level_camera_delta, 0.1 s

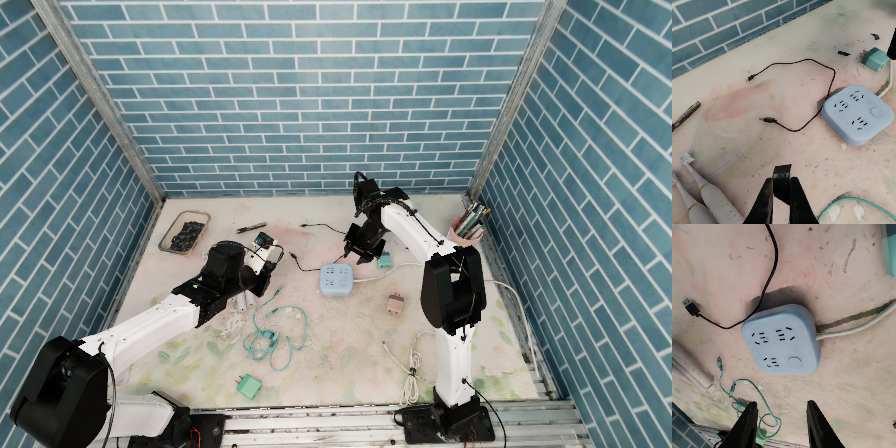R 46 756 519, -34 94 2, 87 33 -36, 35. L -171 733 476, 42 58 70, 82 9 -57, 13. Camera 881, 0 76 65, 100 0 0

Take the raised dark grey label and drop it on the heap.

R534528552520455477501 L430508533482477500487
